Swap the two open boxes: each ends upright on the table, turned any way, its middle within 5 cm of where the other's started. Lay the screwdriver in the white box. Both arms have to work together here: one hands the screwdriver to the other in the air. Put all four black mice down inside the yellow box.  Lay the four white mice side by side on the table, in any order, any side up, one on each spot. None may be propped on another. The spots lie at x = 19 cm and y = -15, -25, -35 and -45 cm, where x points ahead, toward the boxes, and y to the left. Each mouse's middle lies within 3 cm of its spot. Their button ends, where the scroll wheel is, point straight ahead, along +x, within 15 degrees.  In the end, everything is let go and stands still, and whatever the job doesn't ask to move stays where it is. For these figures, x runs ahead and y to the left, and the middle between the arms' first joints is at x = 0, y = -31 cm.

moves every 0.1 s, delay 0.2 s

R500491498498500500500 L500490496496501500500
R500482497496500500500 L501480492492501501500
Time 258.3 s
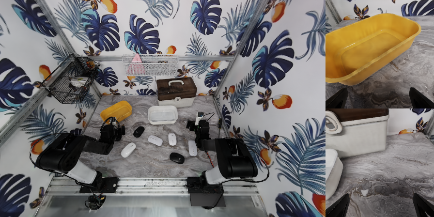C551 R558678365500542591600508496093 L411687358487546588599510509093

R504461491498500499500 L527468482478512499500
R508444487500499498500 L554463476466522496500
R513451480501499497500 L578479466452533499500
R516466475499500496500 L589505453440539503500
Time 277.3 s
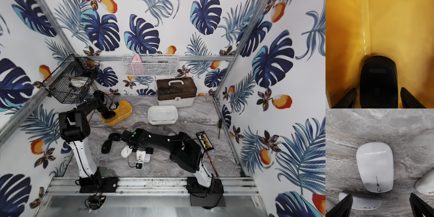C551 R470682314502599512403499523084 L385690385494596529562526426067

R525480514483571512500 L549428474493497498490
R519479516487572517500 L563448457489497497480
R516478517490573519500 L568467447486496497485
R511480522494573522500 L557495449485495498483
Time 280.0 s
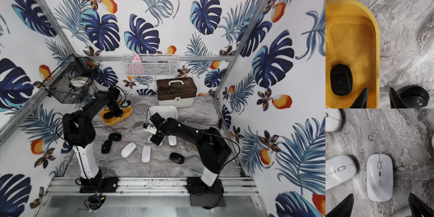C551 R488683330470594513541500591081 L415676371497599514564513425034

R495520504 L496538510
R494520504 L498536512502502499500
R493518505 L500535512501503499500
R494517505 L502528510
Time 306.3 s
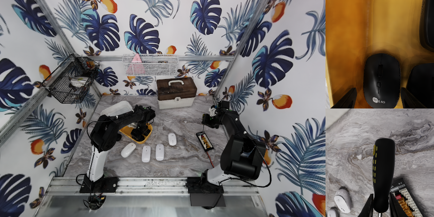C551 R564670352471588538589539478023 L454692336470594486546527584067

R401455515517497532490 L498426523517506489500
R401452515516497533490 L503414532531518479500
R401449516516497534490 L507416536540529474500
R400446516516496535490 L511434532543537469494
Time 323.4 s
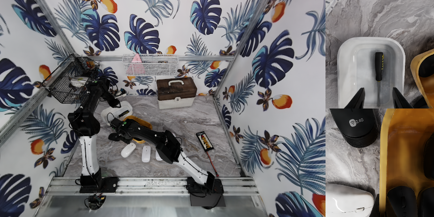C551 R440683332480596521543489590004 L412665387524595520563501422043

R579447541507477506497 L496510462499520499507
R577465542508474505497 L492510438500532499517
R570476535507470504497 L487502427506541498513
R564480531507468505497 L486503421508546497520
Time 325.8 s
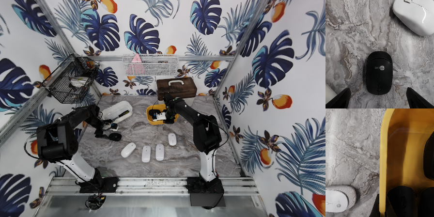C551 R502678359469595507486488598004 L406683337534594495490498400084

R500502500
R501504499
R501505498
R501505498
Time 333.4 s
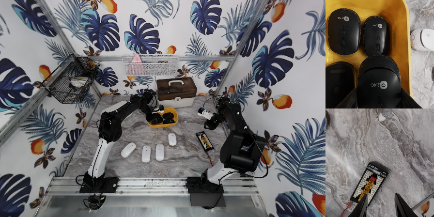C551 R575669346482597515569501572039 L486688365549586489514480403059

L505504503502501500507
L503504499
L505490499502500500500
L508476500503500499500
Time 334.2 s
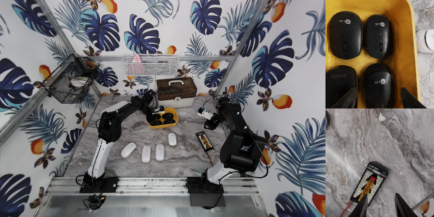C551 R575669346482597515569501572039 L489680368553585496514487402067

L451478445501476512508
L445498446500473515508
L443514451498471517509
L440522451496470518505
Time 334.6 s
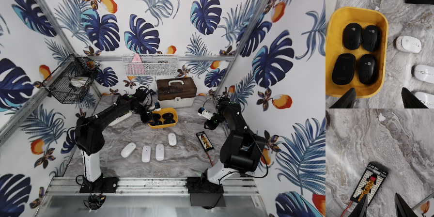C551 R575669346482597515569501572039 L479664354550586508528492404072

L439521451495470518507
L438517449495470518505
L438517448494471517507
L436520445491471517505
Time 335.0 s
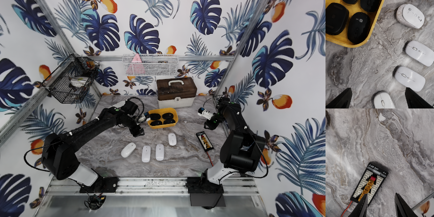C551 R575669346482597515569501572039 L459667332532593515556494417083

L443532451491474516506
L449541458491477514500
L466545474492484512500
L480542489495490509500
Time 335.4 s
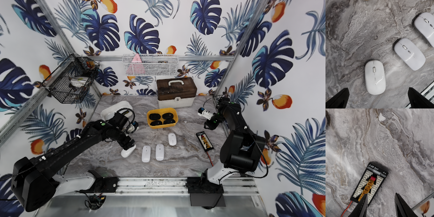C551 R575669346482597515569501572039 L445671316521597515572496431090

L491527504499494506500
L495517508501497505500
L495510507501498505500
L494509505500498505500
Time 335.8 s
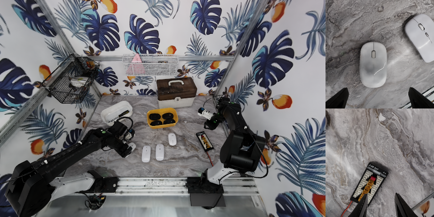C551 R575669346482597515569501572039 L440681310514598511578495438091

L492510502499498506500
L492510501498498506500
L493509500498499505500
L495505500499499504500
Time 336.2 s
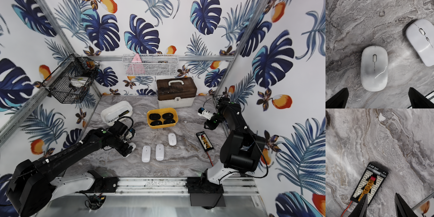C551 R575669346482597515569501572039 L440682311514598512579497439091

L497502500
hold
hold
hold
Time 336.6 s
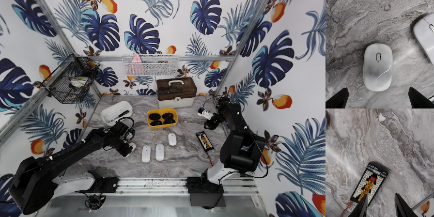C551 R575669346482597515569501572039 L438683312510599512580499440091

hold
L502509503500503499500
L504517506501505499500
L504527507501505499500
L504530508502505498500
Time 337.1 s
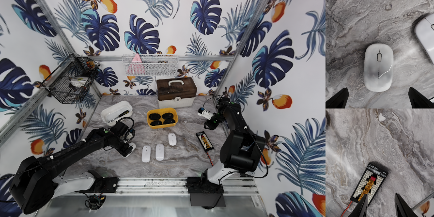C551 R575669346482597515569501572039 L438685312510599512580499439091

L505525509502504498500
L506520509503503497500
L507512508503503497500
L505507506503502497500
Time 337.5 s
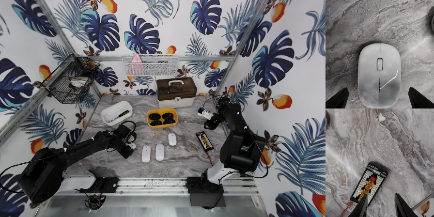C551 R575669346482597515569501572039 L438695312508599509578499438091

L504505504502502498500
L504504503501502498500
L503504502500502499460
L502503501500502499460
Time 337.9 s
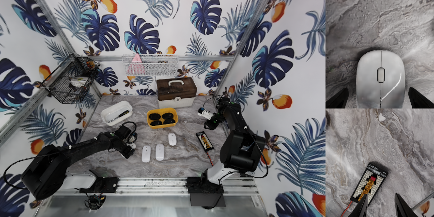C551 R575669346482597515569501572039 L438697313509599511578500437091

L502501500500502499460
L502501500500502499460
L500484497499501499460
L498467495498499500460
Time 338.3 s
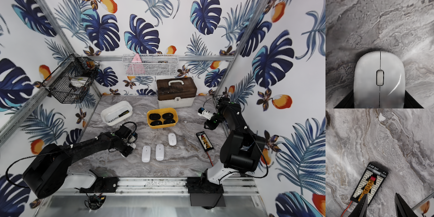C551 R575669346482597515569501572039 L438698313509599511578500437062

L502446494499481500490
L508432496502464499490
L514454492502447498490
L514483485500437498490
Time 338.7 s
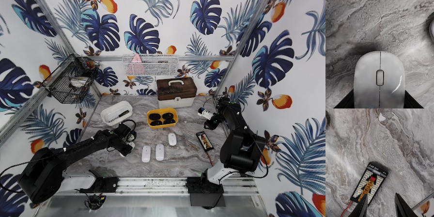C551 R575669346482597515569501572039 L440686313509599513585499447062

L504518482497449501490
L498534487498463503490
L494529495499477503490
L498513502502487501490
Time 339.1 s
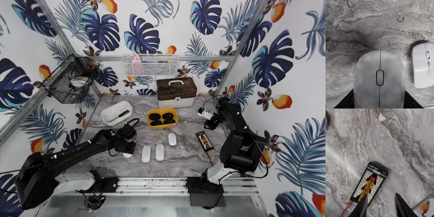C551 R575669346482597515569501572039 L445685309503599514599499486062

L504498508505493498490
L504496507505497498490
L502496505504498499490
L500496503
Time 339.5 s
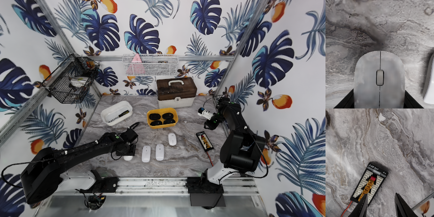C551 R575669346482597515569501572039 L444691308500599513600500500062

L500496502
L500497501
L500498500
hold
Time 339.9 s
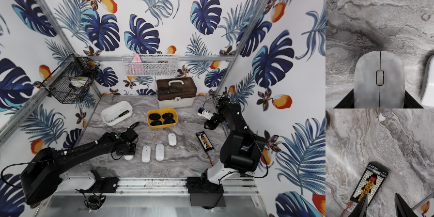C551 R575669346482597515569501572039 L444690308500599515600500502062

hold
hold
hold
L500509500
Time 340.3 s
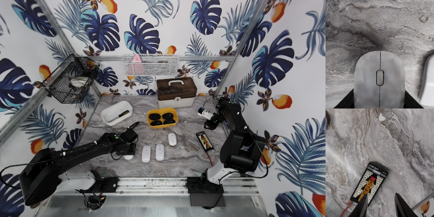C551 R575669346482597515569501572039 L444690309500599516600500502062

L501517501
L501522501
L502524502
L502517502500500500530
L503510503500500500530
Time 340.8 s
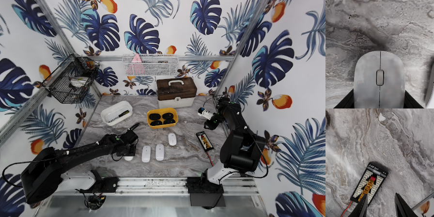C551 R575669346482597515569501572039 L443694308499599516600501502062

L503504503500500499526
L502504501
L498489498498500501500
L496475495497499502500
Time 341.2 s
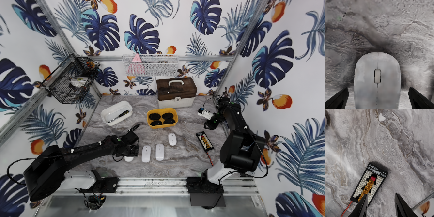C551 R575669346482597515569501572039 L444696308500599516600500502091

L515456497
L536441499499498498500
L560450499500497497500
L569468496498495498500
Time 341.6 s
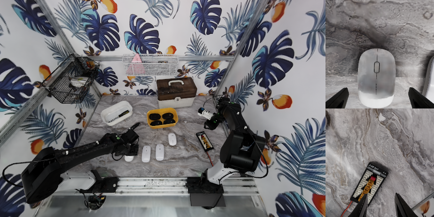C551 R575669346482597515569501572039 L447689308500599516600500501091

L571486498495494501500
L572491505495494501500
L572488519497494499500
L572487526498495498500
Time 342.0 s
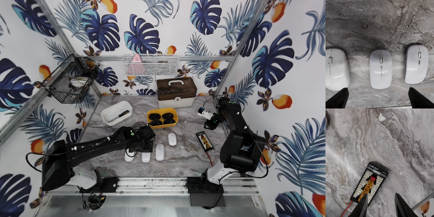C551 R575669346482597515569501572039 L475677310505598517600495500091

L569489533498495498500
L567493536497496499500
L559507534497497499500
L552521531496498500500
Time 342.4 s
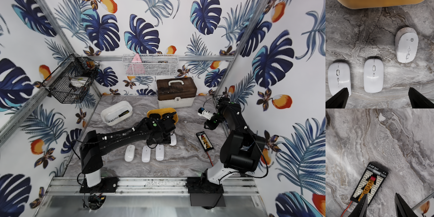C551 R575669346482597515569501572039 L499672321510598519599489504091

L527534516495499502500
L510540506495499503500
L497529498495500503500
L499516499497500501500
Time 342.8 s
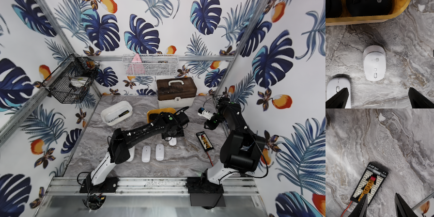C551 R575669346482597515569501572039 L516679331511598519599488505091

L503507502
L502506502
L501507501
L500507501
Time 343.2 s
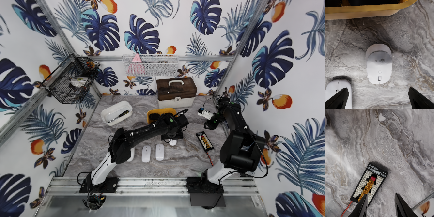C551 R575669346482597515569501572039 L515681330510598519599489506091

L500507500
L499507501
L499506501
L498505501
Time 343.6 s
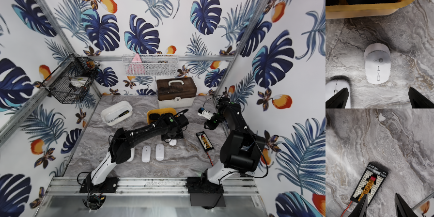C551 R575669346482597515569501572039 L516681330511598518599488506091

L499502501
hold
hold
hold
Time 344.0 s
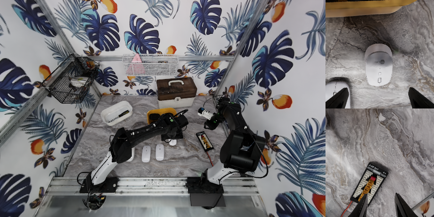C551 R575669346482597515569501572039 L516683330510598517599489506091

L503508500500499500500
L505516500500498499500
L506526500
L506533500
L506531500
L507525501
L507516501501499499500
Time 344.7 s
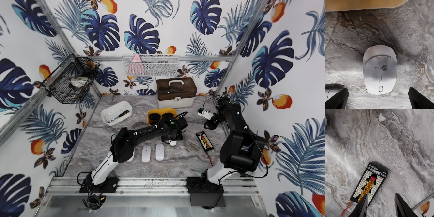C551 R575669346482597515569501572039 L516692331509598516599490507091

L507511501
L505509500
L504508501
L503506500501499499460
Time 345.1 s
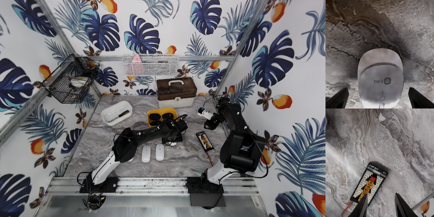C551 R575669346482597515569501572039 L517697331509598516599490507091

L502506499500499500460
L501505498500499500460
L500504498500499500460
L498489496499500502460
